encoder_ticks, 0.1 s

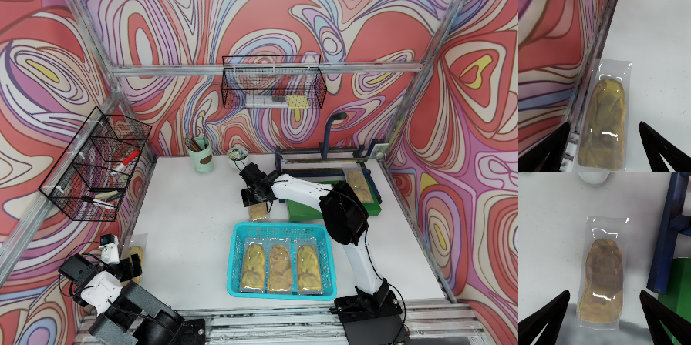R joints 40 124 97 -38 14 27, 426 -13 76, 49 6 -87, 14 -99 1, 92. L joints 53 66 30 -23 27 38, 219 464 77, 64 9 -77, 14 -99 0, 92. Camera -142 52 880, 65 -8 -75, -13 -99 -1
2500,3454,3155,1616,2212,2356,92,2650,2796,2384,1786,2356,2480,92

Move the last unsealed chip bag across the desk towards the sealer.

2502,3463,3151,1626,2218,2373,92,2647,2806,2373,1806,2353,2478,92
